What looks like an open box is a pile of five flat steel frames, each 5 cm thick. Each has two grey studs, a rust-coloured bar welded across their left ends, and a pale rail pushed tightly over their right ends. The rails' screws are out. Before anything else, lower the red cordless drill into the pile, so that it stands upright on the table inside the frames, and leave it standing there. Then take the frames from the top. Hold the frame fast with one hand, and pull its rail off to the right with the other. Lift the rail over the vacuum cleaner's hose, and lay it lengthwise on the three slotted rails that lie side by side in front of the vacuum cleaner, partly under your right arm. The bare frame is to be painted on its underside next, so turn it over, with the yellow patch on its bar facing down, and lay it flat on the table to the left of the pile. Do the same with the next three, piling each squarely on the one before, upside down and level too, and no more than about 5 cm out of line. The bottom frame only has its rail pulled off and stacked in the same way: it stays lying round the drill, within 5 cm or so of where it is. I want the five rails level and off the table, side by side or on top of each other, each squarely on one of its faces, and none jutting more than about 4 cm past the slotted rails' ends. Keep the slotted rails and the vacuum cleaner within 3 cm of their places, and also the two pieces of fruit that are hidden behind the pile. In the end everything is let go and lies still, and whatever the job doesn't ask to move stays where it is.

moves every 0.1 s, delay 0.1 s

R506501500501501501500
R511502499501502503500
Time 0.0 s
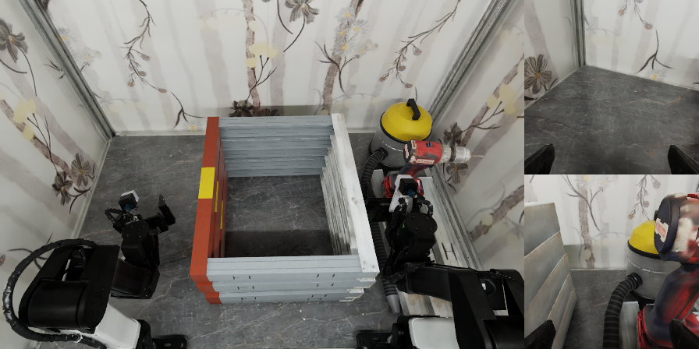C555 R582674365500509600600501500095 L417687363469517594594492532095

R523504498503503506500
R534503497505505509500
R539501496507506511500
R537497496510504511500
R526491497511502509500
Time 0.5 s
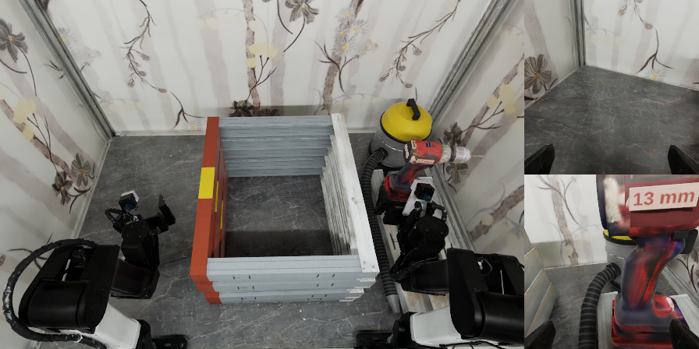C555 R594679364509512599599509490095 L417687363469517594594492532095

R518489498510500507500
R505484499509498504500
R500485500508498503500
R498489500506498502500
R499492500504499501500
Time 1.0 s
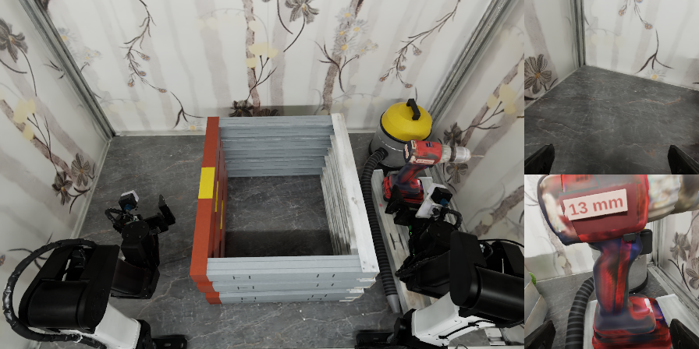C555 R601679364511506599598517488095 L417687363469517594594492532095

R499494500503499501500
R500495500
R500495500
R501497500
hold
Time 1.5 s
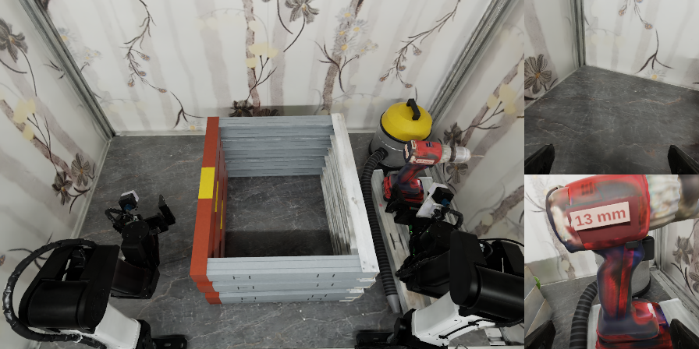C555 R601677364509503599598518490095 L417687363469517594594492532095

hold
hold
hold
R502501506
R503501511
R505500523
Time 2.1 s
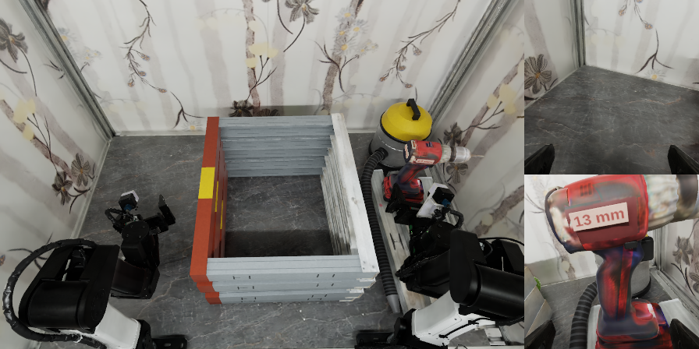C555 R601678364509504599598518490095 L417687363469517594594492532095

R507496532
R507496538
R506499538
R504501531
R501503524
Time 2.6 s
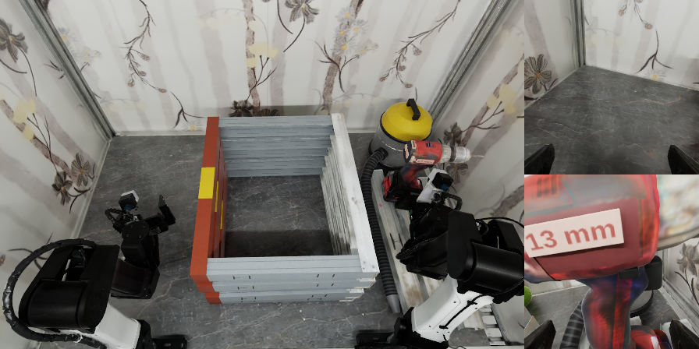C555 R604677376509501600598518491095 L417687363469517594594492532095

R500503515
R500504510
R500504507
R500503506
R500502505498501500460
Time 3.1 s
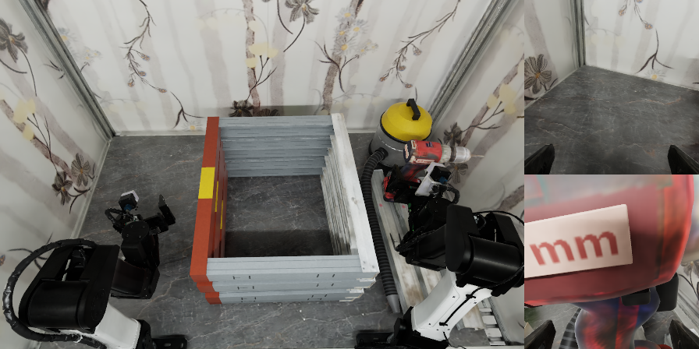C555 R604677380509502600598518491095 L417687363469517594594492532095

R500501505499501500460
R500500505499501500460
R500500504499501500460
R500501503499501500460
R497501502499499499460
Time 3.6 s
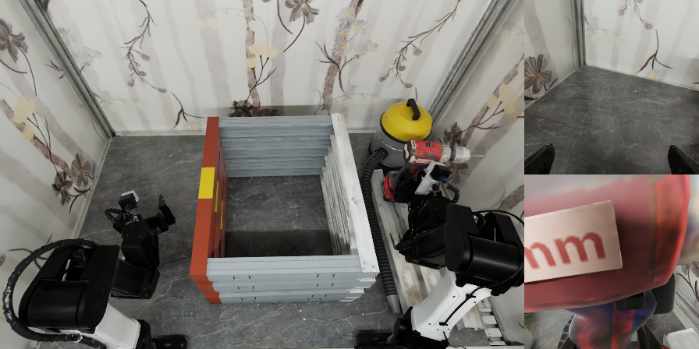C555 R605677380511502599598519489041 L417687363469517594594492532095

R497501502499499499460
R498501501499499499460
R498501501
R498501500
R498501500
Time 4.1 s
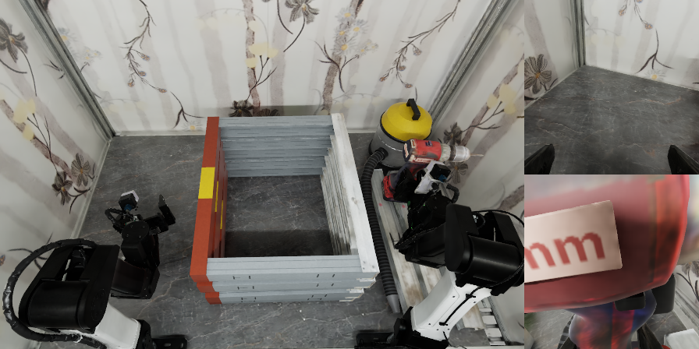C555 R605677381511503599598519489041 L417687363469517594594492532095

hold
R499497500500500499490
R499494500501500499490
R498474500508500497490
R498454500514499495490
R497434499520499493490
R496413497526499491490
R494392493531499490490
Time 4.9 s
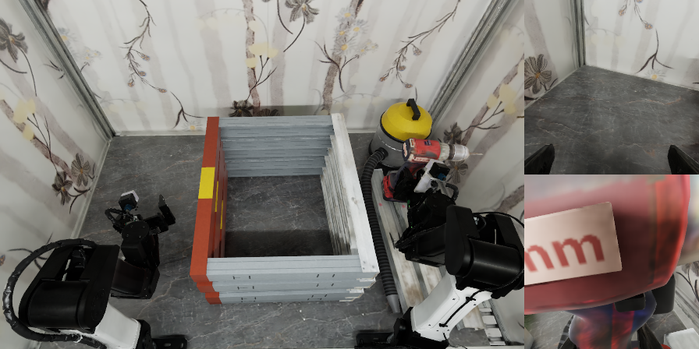C555 R604677381511505599598518488041 L417687363469517594594492532095

R493370489536500490490
R491359487534500492490
R491352487532501493490
R490354485526501495490
R491363484520502497490
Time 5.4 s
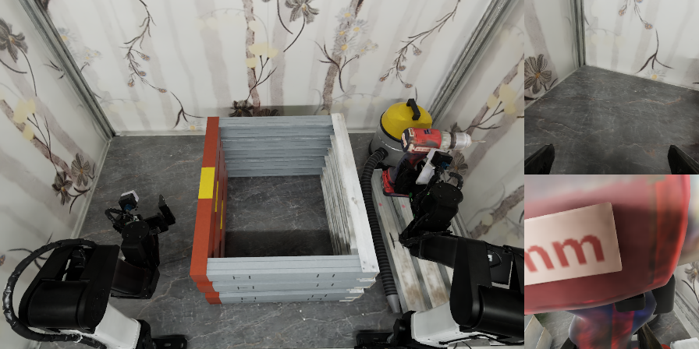C555 R599663380507507600598516492041 L417687363469517594594492532095

R494381484515503499490
R496397485513504500490
R500413488514504500490
R502420489517504500490
R505419491523504499490
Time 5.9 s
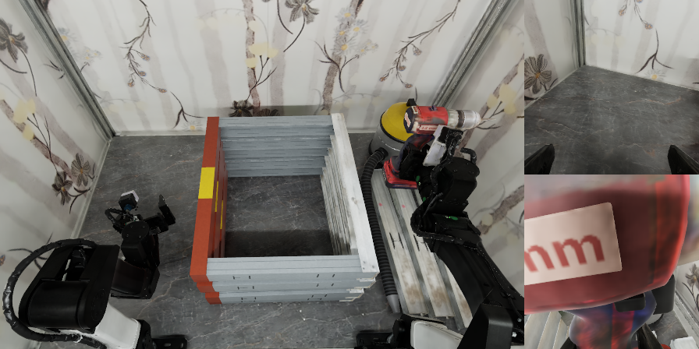C555 R594648377506520598598517490041 L417687363469517594594492532095

R506410493528504498490
R506398495534504497490
R506390497538503496490
R505387498539503496490
R505386499540503496490
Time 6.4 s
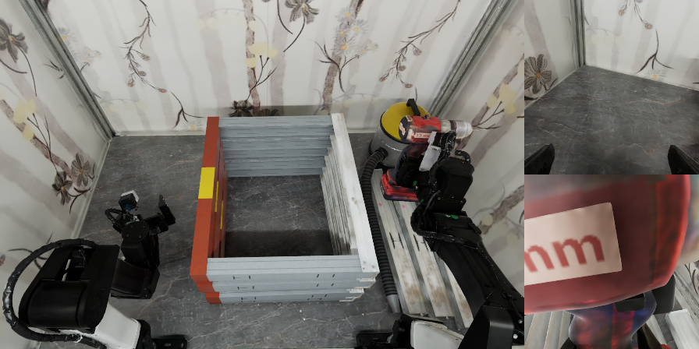C555 R594655375507532595598517487041 L417687363469517594594492532095

R505389499539502496490
R504402499536502496490
R503422500530501496490
R501445502524500496490
R502463503518500497490
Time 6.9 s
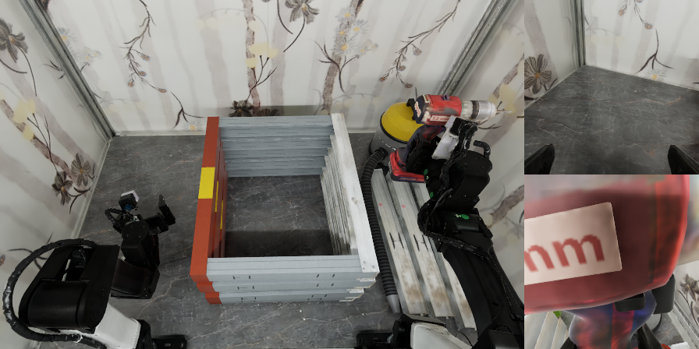C555 R595635374509512599598518489041 L417687363469517594594492532095

R501471502515500497490
R501474502513500498490
R501477502512500498490
R501480502511500498490
R500484502509500498490
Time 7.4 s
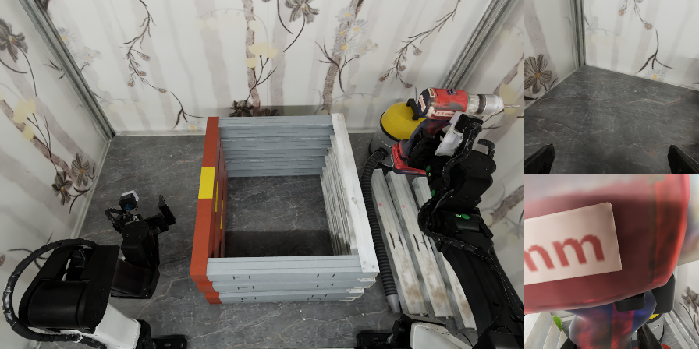C555 R595631375509505599598518490041 L417687363469517594594492532095

R500487501507500498490
R500490500506500499490
R500490500506500499490
R500489499506500499490
R500489499506500499490
R500489499506500499490
R500488499506500499490
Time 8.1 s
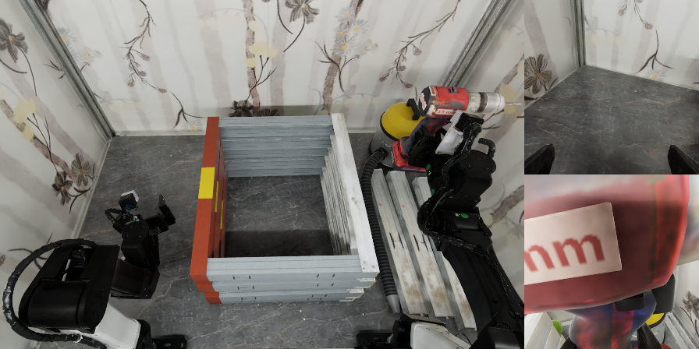C555 R595630375509503600598518490041 L417687363469517594594492532095

R500487499506500499490
R500485499507500499490
R500485499507500499490
R493480499508498498490 L500493500
R486476498508495497490 L500486501
R469465495510489496490 L504470502500502500500
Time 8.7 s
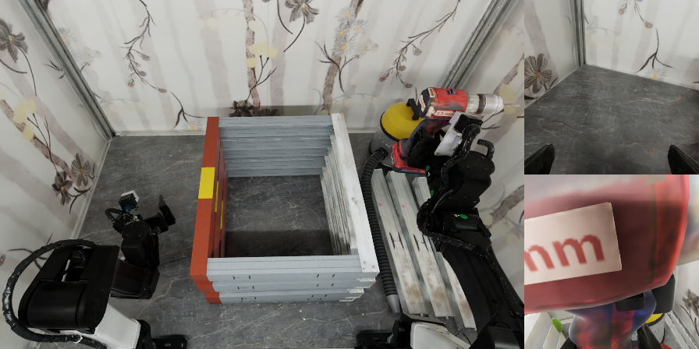C555 R595631375509504600598518490041 L417687362469518594594492532095

R455454493512484494490 L509458505500504501500
R434441489515476493490 L518449508498508501500
R422428484517471492490 L527449509494510502500
R415421479519469492490 L534454506490513503500
R413420476520468492490 L538456502487514503500
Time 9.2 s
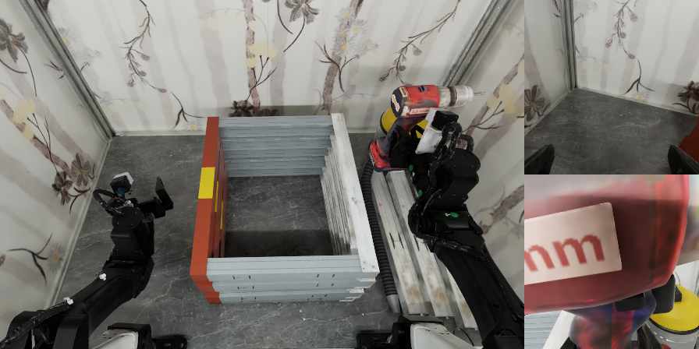C555 R577627375488502599598515512041 L422664365476511596596490525095

R412434473518468493490 L541458496485515504500
R413450472515468493490 L544455491484516505500
R415472472511469493490 L549454485484517506500
R416486475508470493490 L551454480484517506500
R419502478505471493490 L554456473484518507500
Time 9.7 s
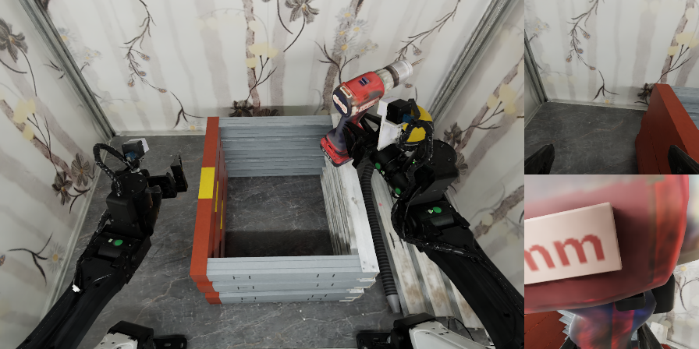C555 R542615367447493585585505553041 L441640365497519598600494505095

R422511479504472493490 L553458470484518508500
R432514480504475494490 L553462467484518508500
R439515479505477495490 L552466466484518509500
R453508482506481497490 L550468463485517509500
R464503485507485499490 L548466461486516509500
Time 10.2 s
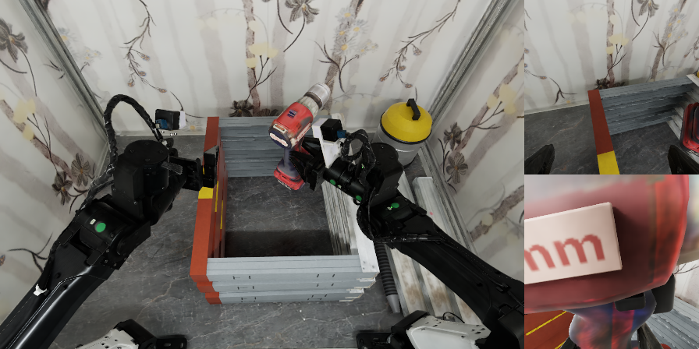C555 R514630361422507563563503578041 L469616354524531592597498475095

R478493489508490501490 L545467460488515508500
R487486492508494502490 L542469460490515508500
R493483493508496503490 L532478464491512508500
R494482494508496503490 L525483469493509507500
R494483494508496503490 L513492479494505507500
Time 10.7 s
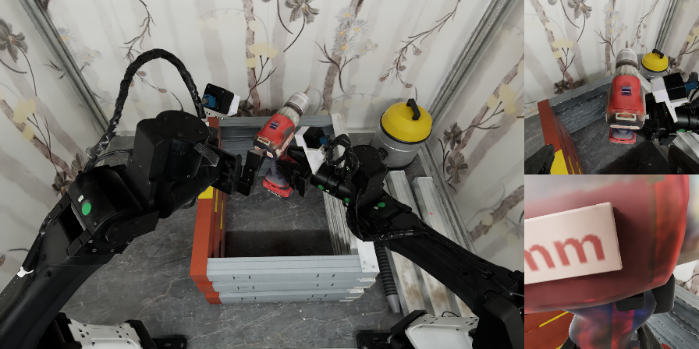C555 R508634360418509556556502583041 L492599340546541579587500450095

R494484494507496503490 L505497486496502506500
R494485494507497503490 L496502493497499505500
R495486495506497503490 L493502497498498503500
R496487496506498503490 L493500498
R498487498505499503490 L495497499
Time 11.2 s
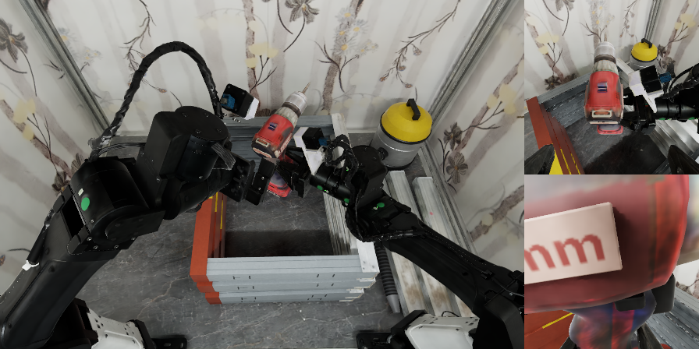C555 R507633358416507554554500584041 L496598335547547575584502446095

R500488500505500502490 L495496500
R500488501504500502490 L495495500
R500488501504500502490 L496496500
R500489501504500503490 L497498500
R500489501504500503490
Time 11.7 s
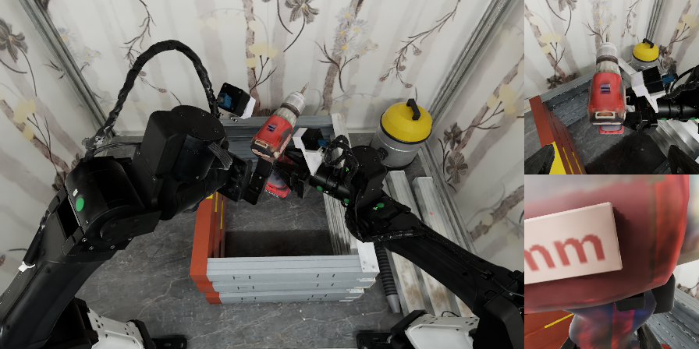C555 R507632358416507553553500585041 L495597335546547575585501447095

R501489501504501503490
R501488501504501503490
R500489501504500503490
R501489501504501503490
R501489501504501503490 L503505505500500499476
R500489501504500503490 L505511510501500499476
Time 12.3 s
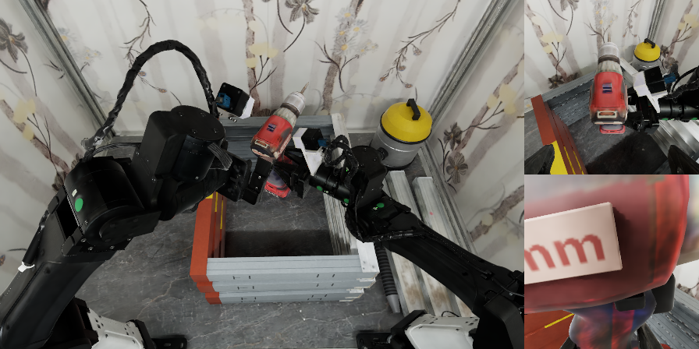C555 R507632358416507553553500585041 L495598335546547576585502447090

R501489501504500503490 L511522521501500498487
R500489501504500503490 L515527529502500495500
R500489500504500503490 L519525536504500493500
R500489500504500502490 L524520539505502491500
R500489501504500502490 L525510536506503490500
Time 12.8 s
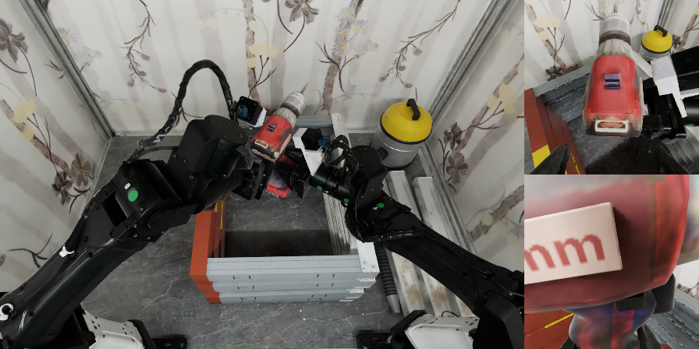C555 R507632358416507553553500585041 L499612344542551575587502450071

R500489501504500502490 L526506534506503492500
R500489500504500502490 L524505527505504494500
R500489500504500502490 L520506521504504496500
R500489500504500502490 L513503514503503497500
R500489500504500503490 L508501510502502498500
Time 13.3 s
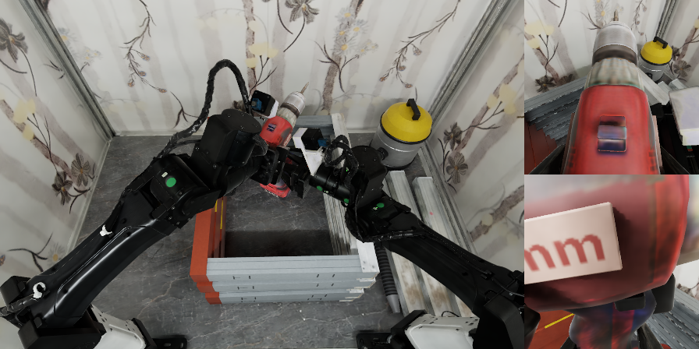C555 R507632358416507553553500585041 L506616354545546577586499450071

R500489500504500503490 L506500507502502498500
R500489500504500503490 L504500505502502499500
R500489500504500502490 L503499505502502499460
R500489500504500502490 L503499504502502499460
R500489500504500502490 L503500504501502499460
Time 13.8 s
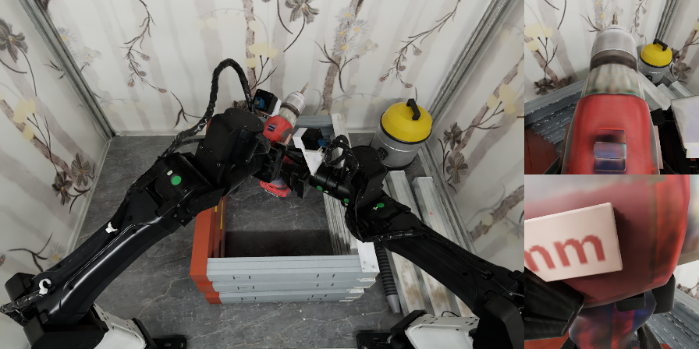C555 R507632358416507553553499585041 L507616356546545577586499450055

R500490500504500502490 L503500503501502499460
R499490499504500502490 L503501503501501499460
R499491499504499502490 L502501502
R499491499504499502490 L501501502
R498496498502499501490 L501496501501500498490
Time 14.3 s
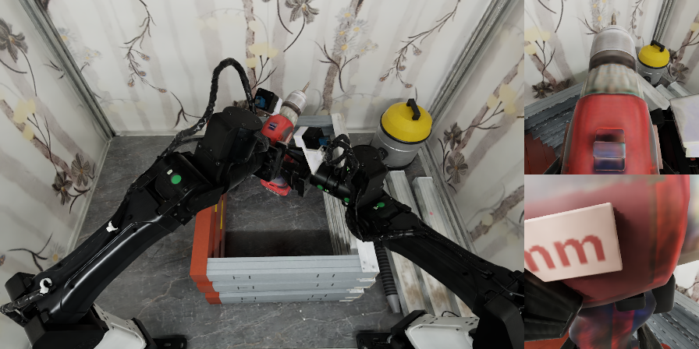C555 R507632359416506554554499584041 L507616356547543577585499448055

R498501498500499501490 L501492501502500496490
R497511498496499499490 L501483501504499494490
R497522499493499497490 L501474502507499492490
R497526498492499496490 L501469501508499491490
R497531498490499495490 L501464501509499489490
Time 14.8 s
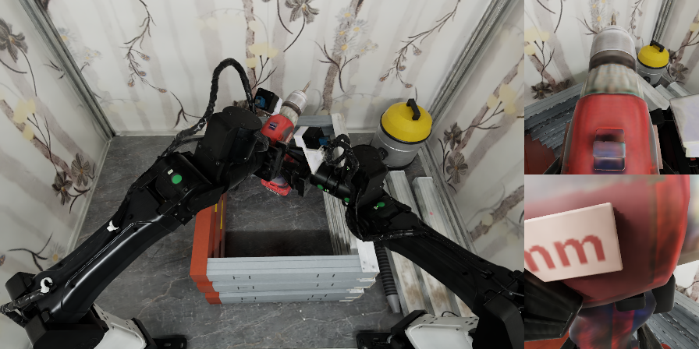C555 R507632359417507555555499584041 L507616356548543576585499447055

R497531498490499495490 L501464501509499490490
R497531498490499495490 L501464501509499490490
R497531498490499495490 L501464501509499490490
R497531498490499495490 L501464501509499490490
R497531498490499495490 L501464501509499490490
R497530498490499495490 L501465501509499490490
R497530498490499495490 L501465501509499490490
R497529498491499495490 L501466502509499490490
R499529497491499495534 L501466502509499490490
R501528497491499495534 L501466502509499490490
R509527492491499496530 L501466502509499490490
R521526493492502495500 L501467502509499491490
R536524486492503496500 L500469502509500492490
R547519479493503496500 L500470501508500493490
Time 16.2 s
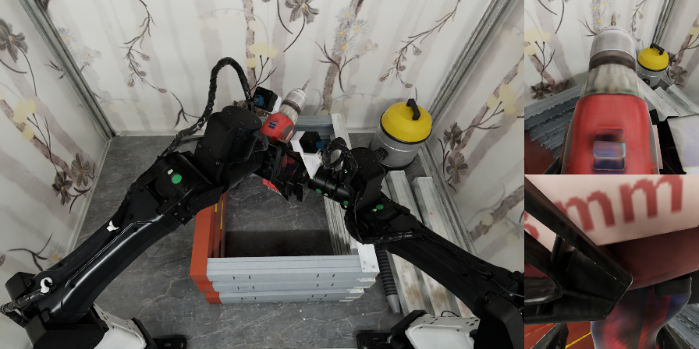C555 R507634356414508550551501586073 L507616357548542577586497448055

R550509476497503498500 L500470501508500492490
R547503477499502499500 L501471501508500492490
R535504482500501499500 L501473501508500493490
R526507488500501498500 L503477502507500494490
R516516495497502497500 L505481504506501494490
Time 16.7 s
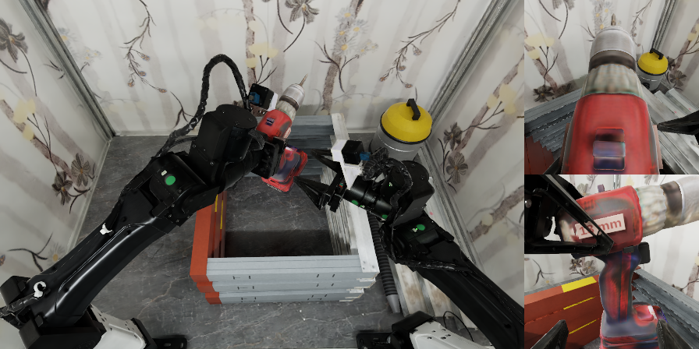C555 R522626346414501551551497586073 L506612356548540578586497449055

R512523500494503496500 L506486505505501495490
R510527504493504496500 L507490504504501496490
R510528505493504495500 L507490503504501496490
R511527506493505496500 L507490504504501496490
R511526506493505496500 L506490505504501496490
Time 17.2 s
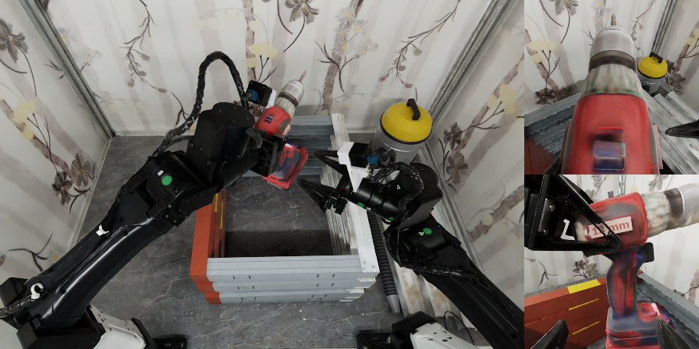C555 R523625344413499549549496587073 L506611356548538579586497449055

R509522505494504496500 L506490504504501495490
R505513503497503497500 L507489504504501495490
R503505502 L507490503504501495490
R502502501 L507490504504501495490
R501500502 L506489504504501495490
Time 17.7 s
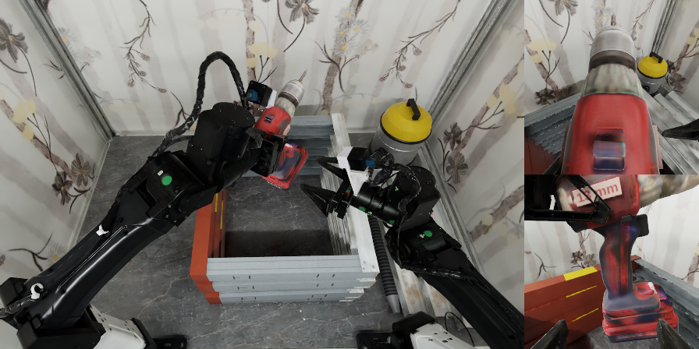C555 R525631345414506551551499586073 L506611356548538579586497449055

L506489504504501495490
L506489504504500495490
L506489504504500495490
L505489505504500495490
L505489505504500495490
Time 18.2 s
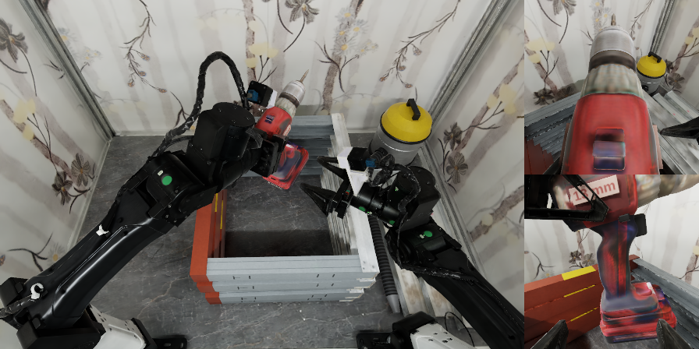C555 R525631345415506552552499585073 L506611356549538578586497448055

R501500501498502500496 L506497504503500497490
R503500502496503499500 L507504503502500498490
R507501503490508496500 L508524502499500502490
R511500504485512494500 L508542501496500506490
R516496505480518492500 L508560498493501510490
R521495506476522490500 L506569496492501512490
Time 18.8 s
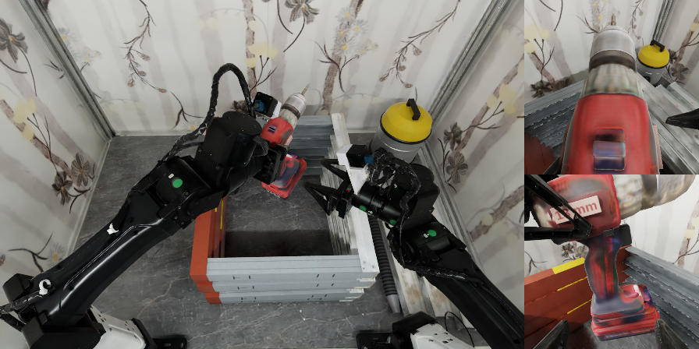C555 R528633347421515559560505580070 L507621356547545576585499448055

R523502503472524488500 L505570497494500510490
R527510502468526486500 L504569499497500507490
R529520501465528484500 L503561502500499503490
R532525499464529483500 L502553504503498500490
R534525494465530483500 L502538506506498497490
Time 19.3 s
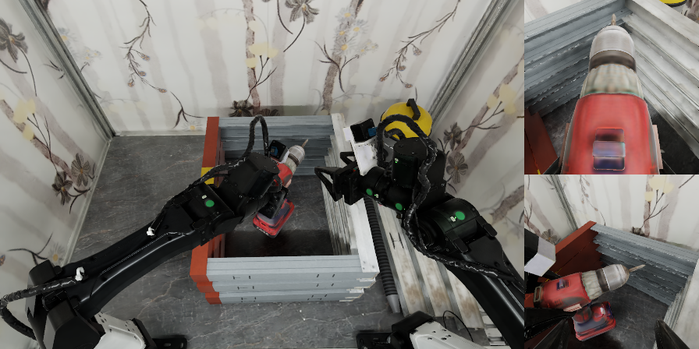C555 R536629350445545570582514556070 L508654352541562567583505445055

R536523490466530483500 L503528507507498495490
R536521486468530483500 L503517508508498495490
R536520484469529482500 L503512508507497495490
R531518483473525484500 L500516505505498499490
R527516483477522486500 L497524502502498502490
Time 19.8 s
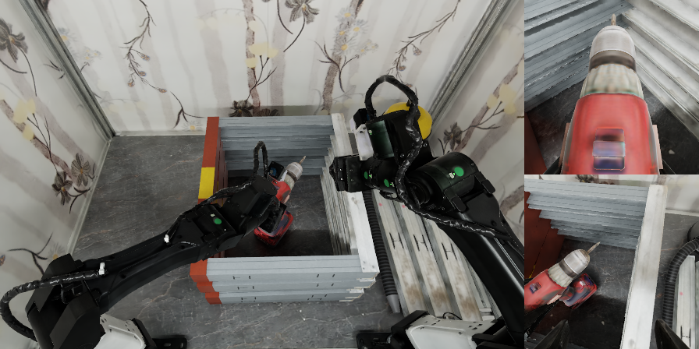C555 R546633350480577561598510519070 L508667352542561568583504445055

R521512484484515490500 L493530499499498505490
R514508486489510493500 L491535497496498508490
R509504489493506496500 L492529498497498507490
R504500493496504498500 L493527498497498507490
R501500496498502498500 L493527498497498507490
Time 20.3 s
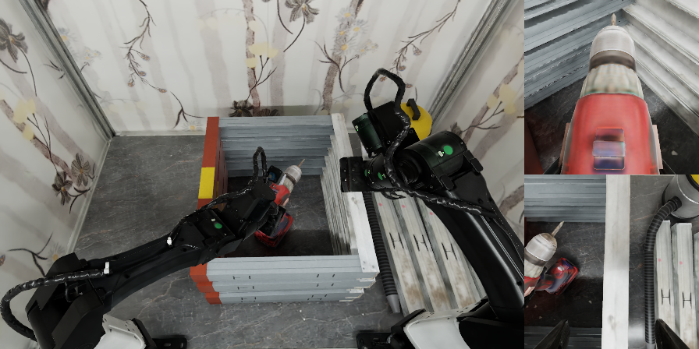C555 R552637347497587549600502503070 L508670352542560568583504445055

R500499498 L493527498497498507490
R499499498 L493527498497498507490
L493527498497498507490
L492526498497498507490
L491526497496499507490
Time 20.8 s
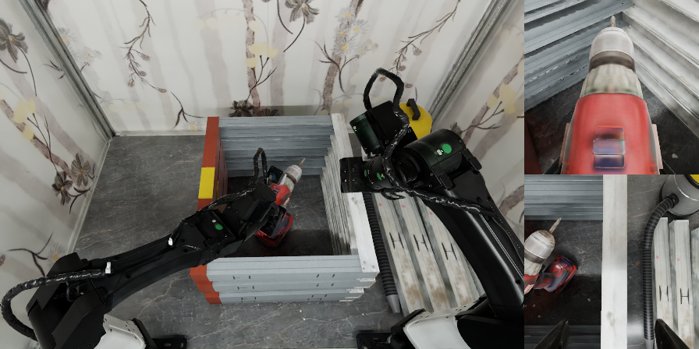C555 R552637346499588548600500502070 L509670352542558569584504445055

L490526496495499508490
L489525495494499508490
L490525494494500509490
L490525493494500509490
L490525493494500509490
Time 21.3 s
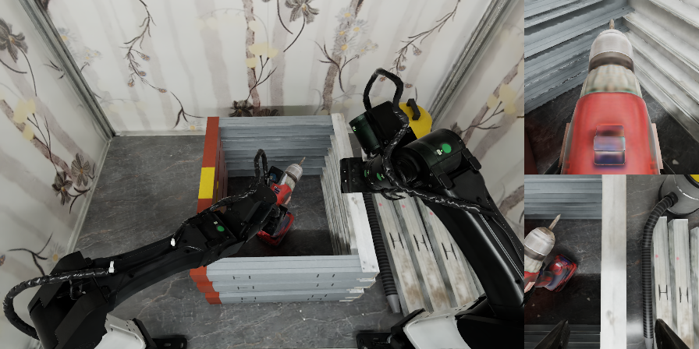C555 R552637346499588548600500502070 L509670353543557571584504446055

L490524493493500509490
L490525493493500509490
L490524493493501509490
L492519492493501506490
L495514490493502504490
L496512490494502503490
L497510489494502502490
L497510489494502502530
L496510490494502503530
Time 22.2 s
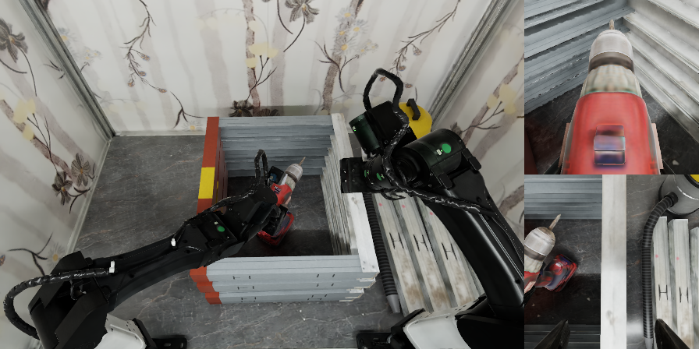C555 R552637346499588548600500502070 L509670353542556571584504446057

L496510491494502503526
L496510490493502503500
L496510490493503503500
L497510490493503503500
L495506487493503503500
